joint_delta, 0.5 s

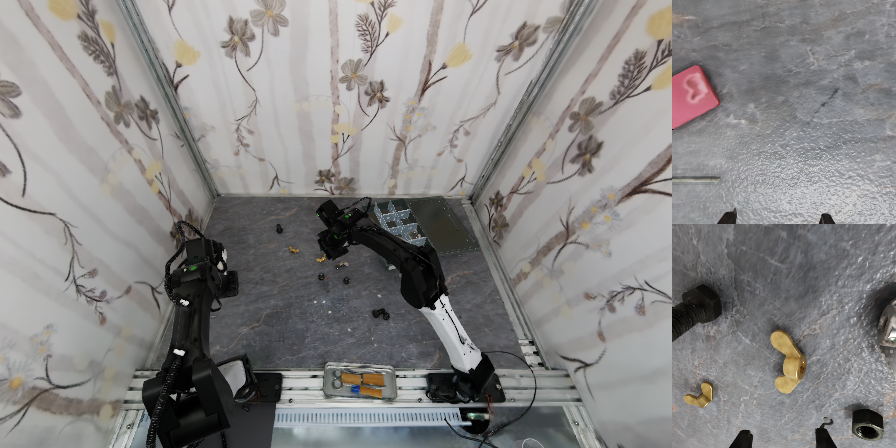R joints 41 142 132 -59 -7 98, 407 90 70, 17 32 -93, -79 -52 -32, 27. L joints 20 64 50 -55 5 8, 237 376 137, 37 5 -93, 17 -98 1, 40. Camera -130 69 884, 63 -1 -77, 0 -100 2

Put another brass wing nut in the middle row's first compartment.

R501592568496501528499 L500500500500500500501
